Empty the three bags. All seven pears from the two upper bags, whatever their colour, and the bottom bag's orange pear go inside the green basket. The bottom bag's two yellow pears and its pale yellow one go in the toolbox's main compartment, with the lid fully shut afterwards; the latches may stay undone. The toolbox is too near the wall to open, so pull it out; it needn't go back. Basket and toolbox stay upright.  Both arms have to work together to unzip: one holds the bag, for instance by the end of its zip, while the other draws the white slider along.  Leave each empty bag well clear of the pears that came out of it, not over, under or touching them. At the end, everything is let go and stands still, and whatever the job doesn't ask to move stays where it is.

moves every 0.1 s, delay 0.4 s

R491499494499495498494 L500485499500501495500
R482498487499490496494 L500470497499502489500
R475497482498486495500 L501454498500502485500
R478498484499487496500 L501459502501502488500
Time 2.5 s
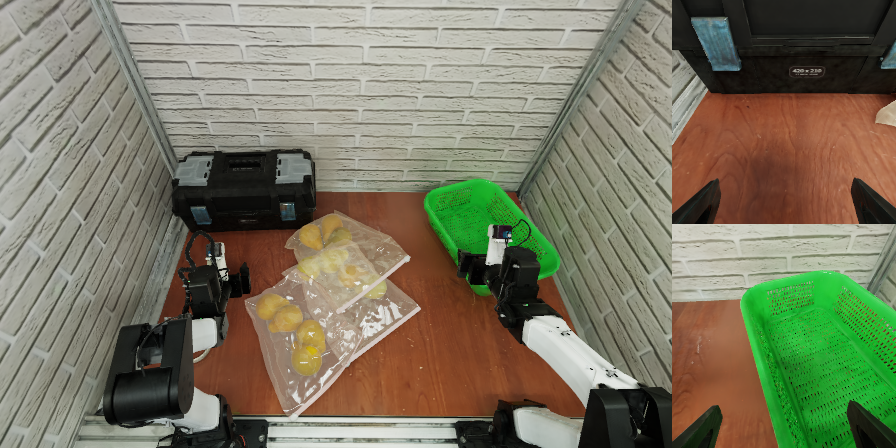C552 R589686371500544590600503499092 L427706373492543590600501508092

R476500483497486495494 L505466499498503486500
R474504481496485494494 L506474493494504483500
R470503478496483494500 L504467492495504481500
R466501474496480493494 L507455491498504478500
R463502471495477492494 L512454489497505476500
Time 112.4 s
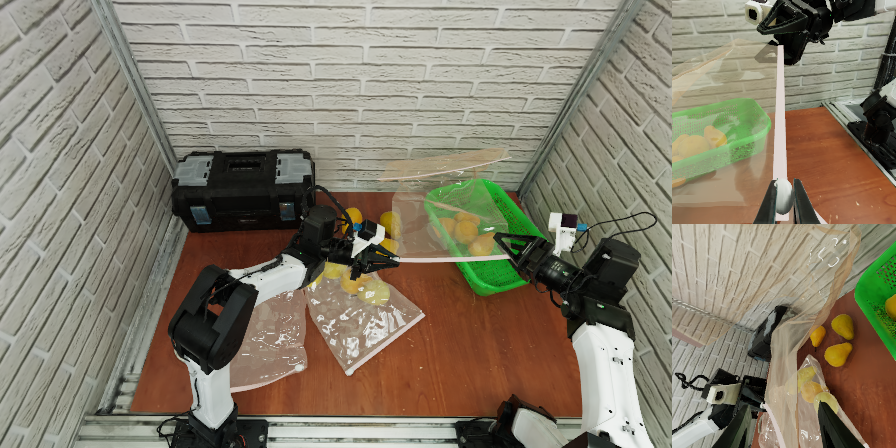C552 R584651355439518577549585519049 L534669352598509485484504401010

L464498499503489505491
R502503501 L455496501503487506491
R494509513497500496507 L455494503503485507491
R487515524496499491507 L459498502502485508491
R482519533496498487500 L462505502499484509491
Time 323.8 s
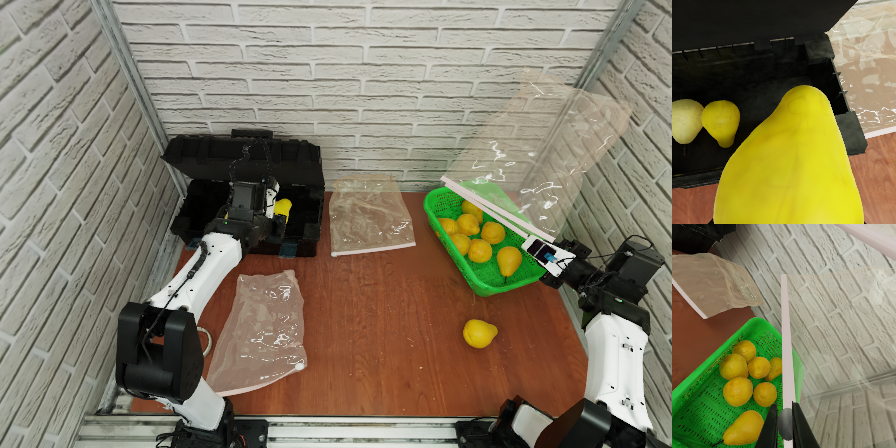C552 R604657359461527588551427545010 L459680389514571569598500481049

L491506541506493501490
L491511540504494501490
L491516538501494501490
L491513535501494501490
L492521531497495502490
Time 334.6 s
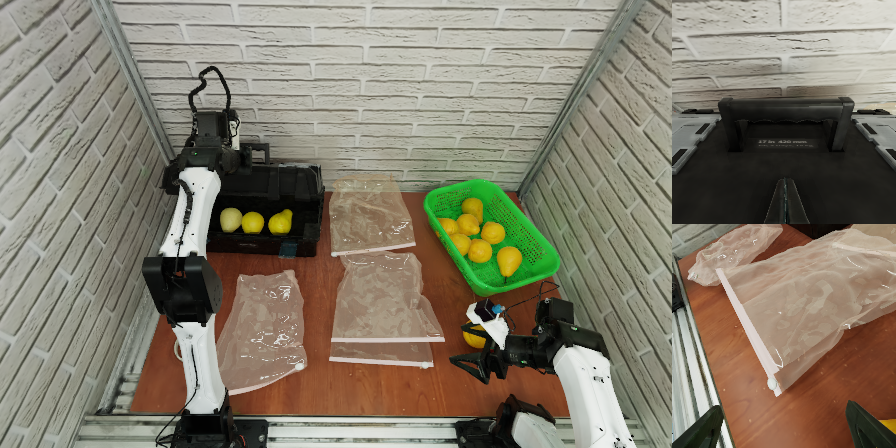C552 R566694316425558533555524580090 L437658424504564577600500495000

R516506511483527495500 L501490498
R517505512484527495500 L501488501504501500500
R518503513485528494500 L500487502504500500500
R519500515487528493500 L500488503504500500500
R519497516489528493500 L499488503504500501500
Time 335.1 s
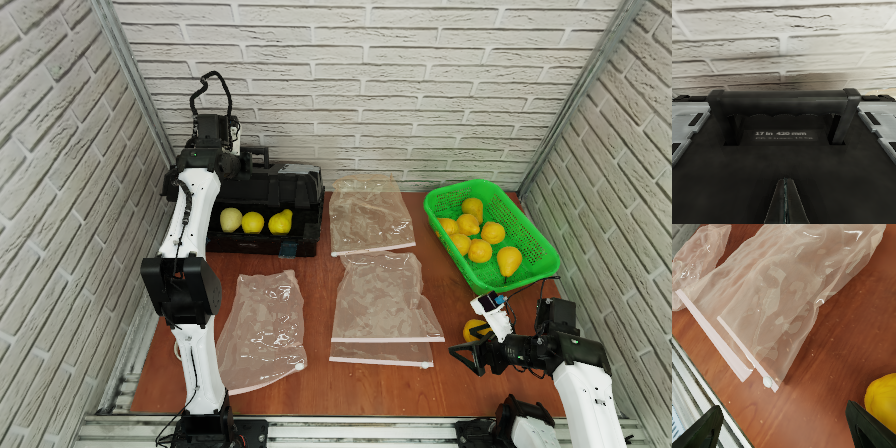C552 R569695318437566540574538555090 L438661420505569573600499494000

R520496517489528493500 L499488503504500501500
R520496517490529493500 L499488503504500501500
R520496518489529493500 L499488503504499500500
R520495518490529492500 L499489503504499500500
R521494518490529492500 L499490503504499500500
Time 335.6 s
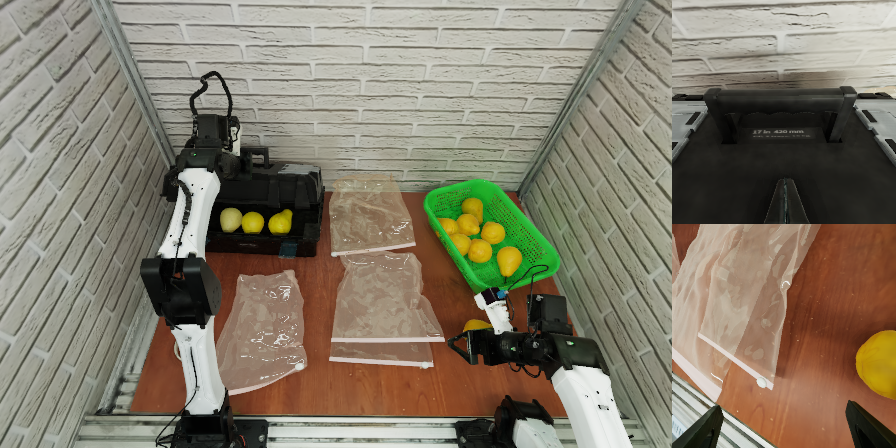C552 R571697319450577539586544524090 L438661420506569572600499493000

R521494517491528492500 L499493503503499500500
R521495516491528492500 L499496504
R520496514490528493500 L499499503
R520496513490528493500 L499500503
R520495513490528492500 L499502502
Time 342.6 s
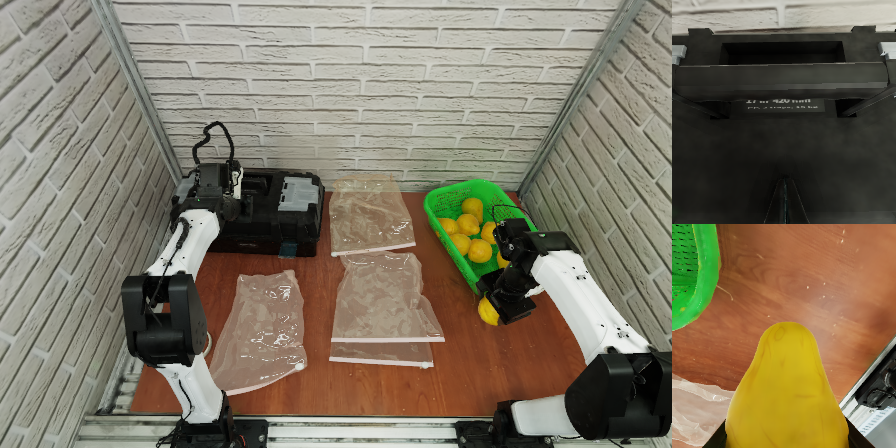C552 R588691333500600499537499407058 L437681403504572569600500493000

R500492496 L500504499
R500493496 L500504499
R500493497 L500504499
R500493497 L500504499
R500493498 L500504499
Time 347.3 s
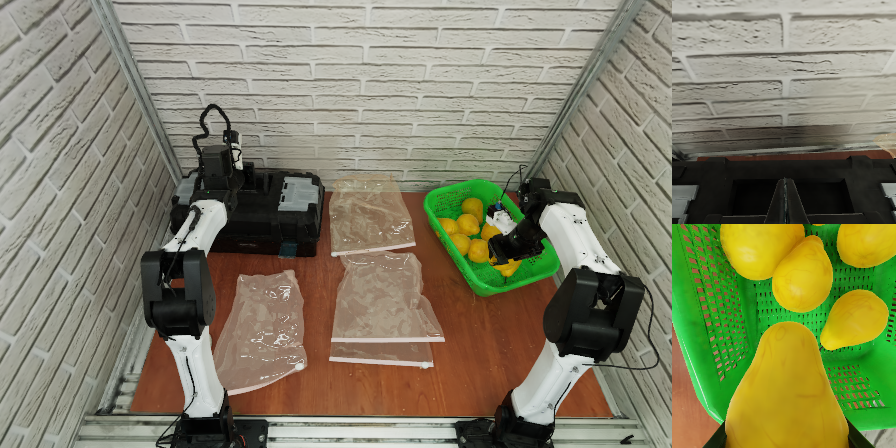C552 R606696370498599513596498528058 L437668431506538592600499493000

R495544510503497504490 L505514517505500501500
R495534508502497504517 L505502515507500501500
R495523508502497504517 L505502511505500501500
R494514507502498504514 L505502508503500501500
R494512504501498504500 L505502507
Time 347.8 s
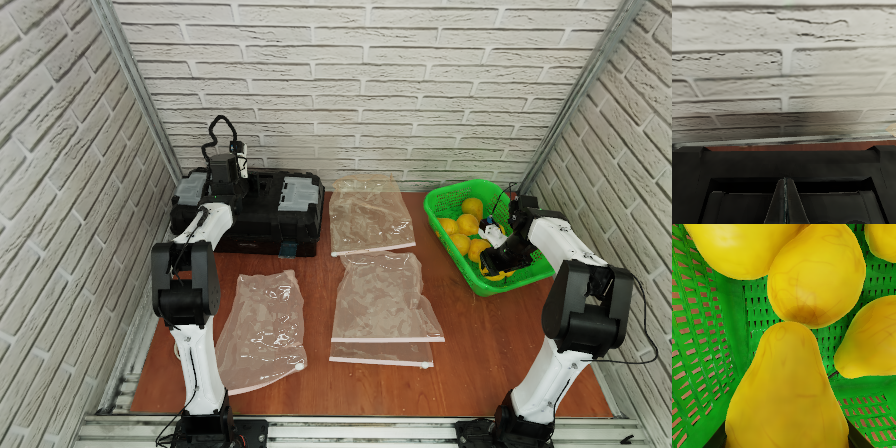C552 R606711371498599514596498528058 L437680435506543590600499494000

R494512501500498504500 L505502506
R493512500500498504500 L505502506
R495497497499498503500 L505502505
R497480495499498502500 L504502504
R499464495 L502502502
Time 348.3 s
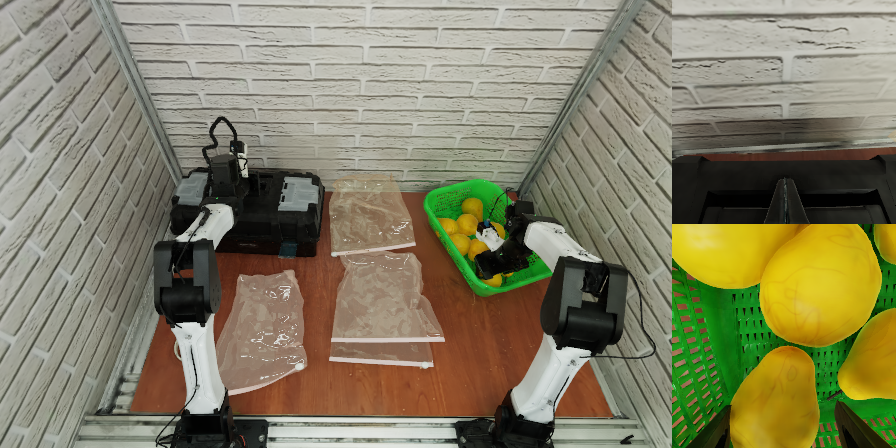C552 R606715373498599516596497529073 L437680436506540592600499494000

R501450497501499501508 L501502500
R501441498502500501508 L501502499
R501439496 L500502499
R499433494501500500510 L500480499
R498429492499500500510 L500458499
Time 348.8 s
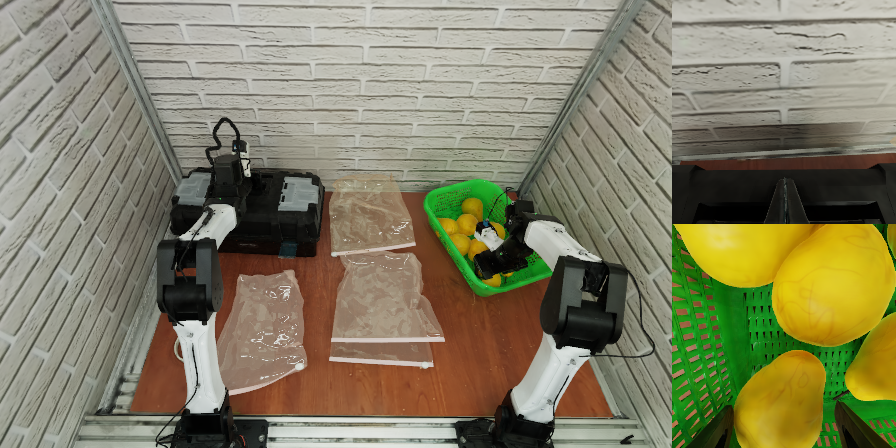C552 R605713373495599514595500530075 L438680438506537593600500494000

R498445490499500500505 L500447490
R498469487 L499439481503500500500
R497494483494500501500 L498447476503500500500
R498498486495500501500 L497445466505500500500
R499497491 L496445458507500500500
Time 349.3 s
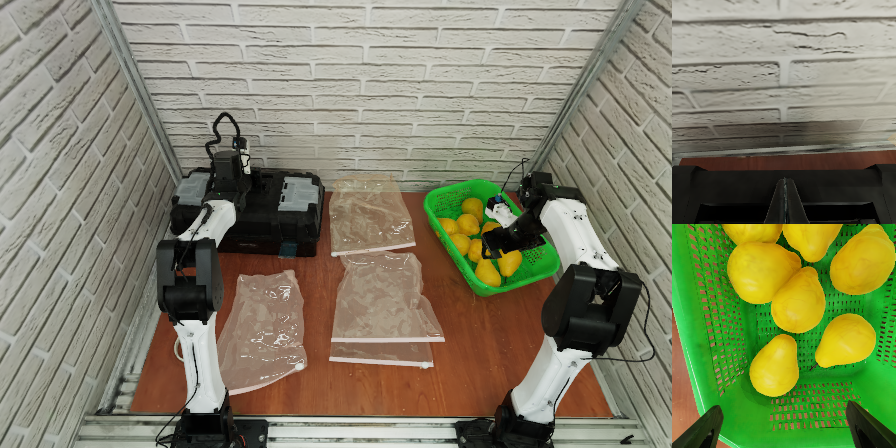C552 R606690376495598520595498530090 L438678438506541591600499494000

R499496494 L495450452506500500500
R499496496 L495453452505500500524
R500496497 L495456452504500500524
R500496499 L494462451503500500516
R500496500 L493468450500500501534
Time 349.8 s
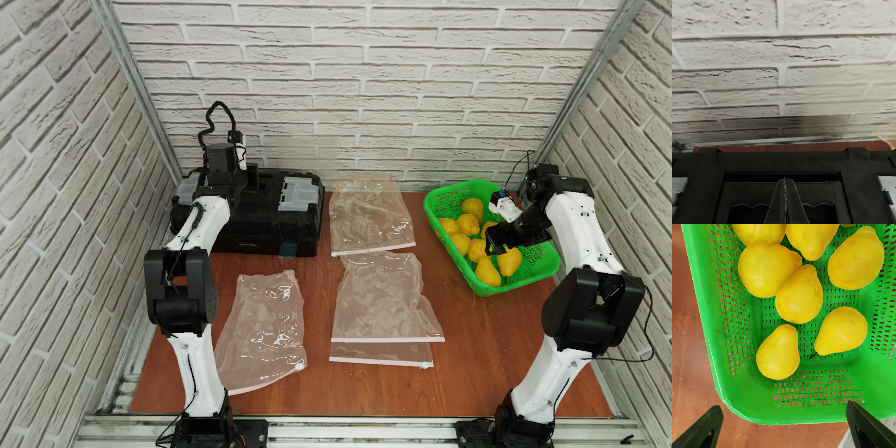C552 R605686374495599516595500530090 L439670429506545589600499494000

R500496500 L492473449498500501534
R500496500 L492476452497500501518
R500496500 L494480462
L495482467499501501534
L495484470500501501534
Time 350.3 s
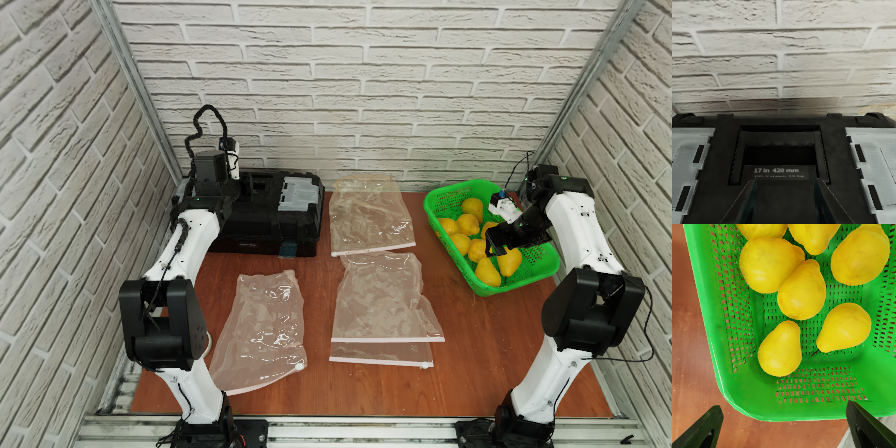C552 R605686373494599515595501530090 L438663411506549587600499494048

L495484471500501501518
L495481473
L495479477503501501500
L495480480503501501500
L496480482503501501500
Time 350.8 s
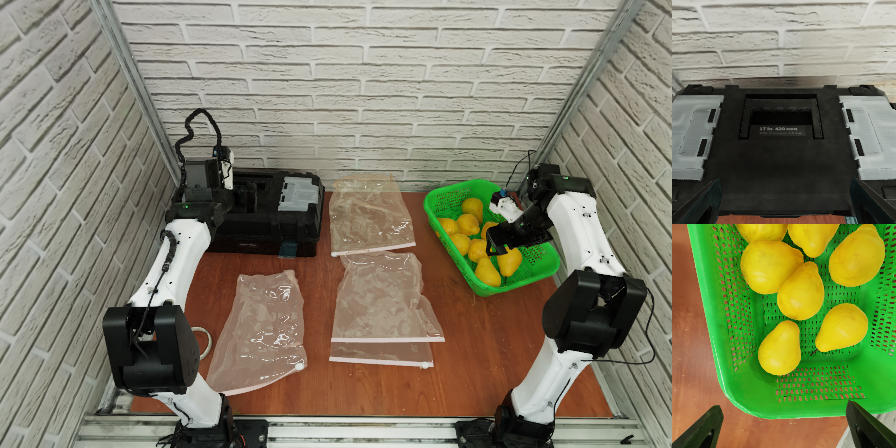C552 R605685373495599516595500530090 L437662399505557582600499494090

L496481483504501501500
L496479483504501501500
L496479483505500501500
L496479487506500500500
L496479490506500500500
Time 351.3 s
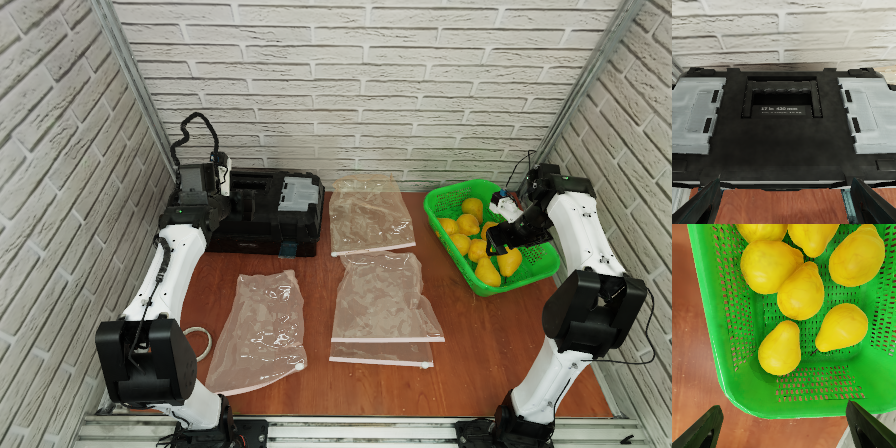C552 R605685373495599516595500530090 L437663393505561579600499494091

L496480492506500500500
L496480493507500500500
L497479494507500500500
L497479494507500500500
L497479496507501501500
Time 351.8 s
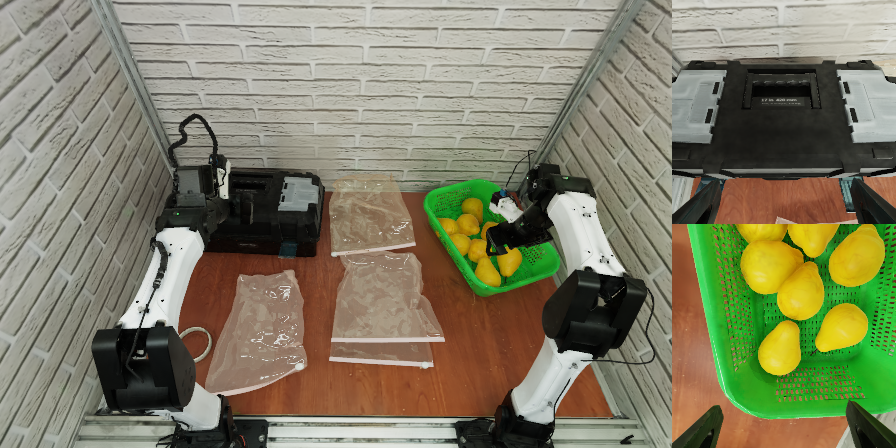C552 R605685373495599516595500530090 L437662390505563578600499494091

L499485498506501501500
L500493501503501501500
L500500503
L500501503
L500502503
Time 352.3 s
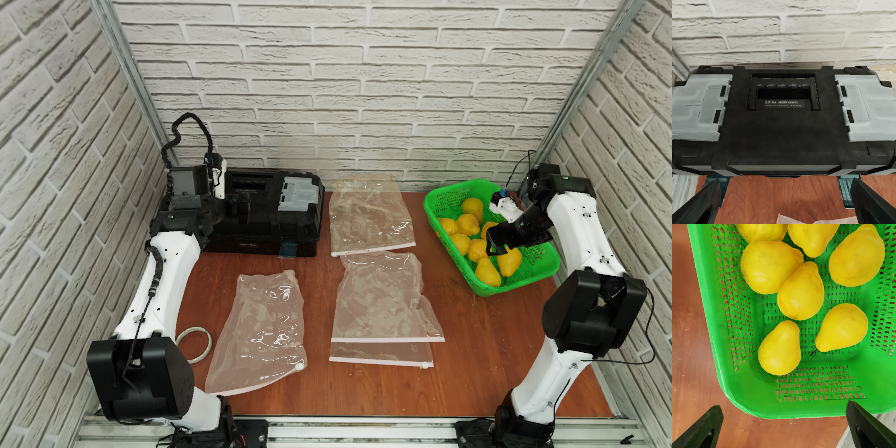C552 R605685373495599516595500530090 L436658388505560580600499494091

L500502502
L500502502
L500503502
L500503501
L500502501
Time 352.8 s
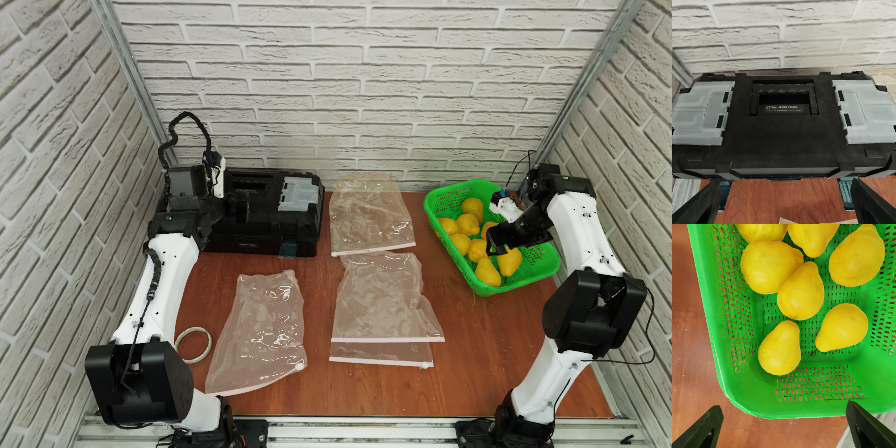C552 R605685373495599516595500530090 L436657388506558581600500493091

hold
hold
hold
hold
hold
hold
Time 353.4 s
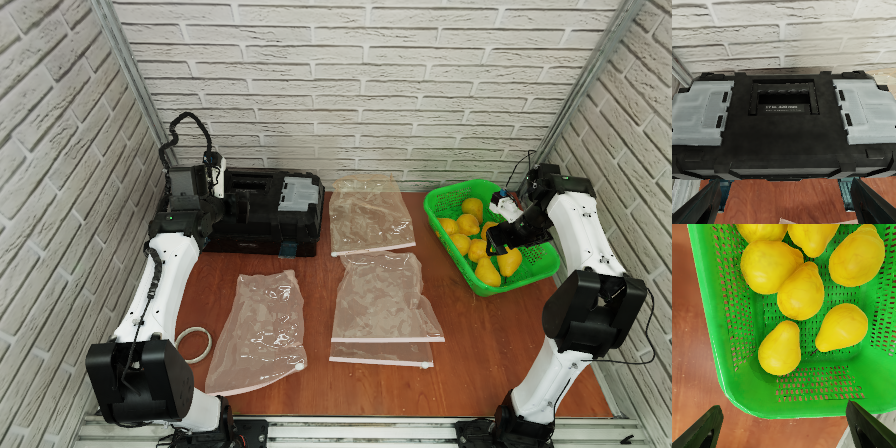C552 R605685373495599516595500530090 L436657389506558581600500493091

hold
hold
hold
hold
hold
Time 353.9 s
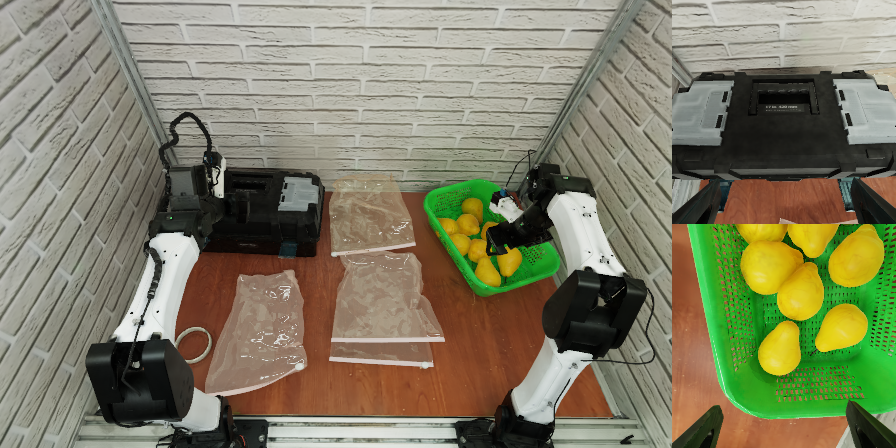C552 R605685373495599516595500530090 L436657389506558581600500493091

hold
hold
hold
hold
hold
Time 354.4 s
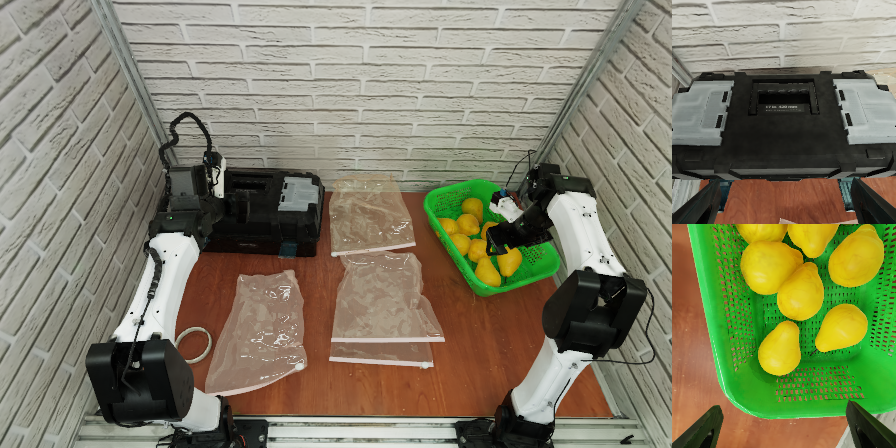C552 R605685373495599516595500530090 L436657389506558581600500493091

done
